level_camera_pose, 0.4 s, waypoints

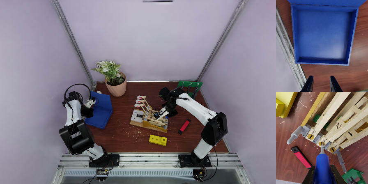R 210 732 390, 3 100 1, -40 1 91, 23. L -369 742 401, 6 98 19, 95 0 -30, 24. Camera 884, -1 77 64, 100 1 0
R553683347503600501460501591023 L408686350506598519595500470024

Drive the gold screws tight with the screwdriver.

R553683347504600501460501592012
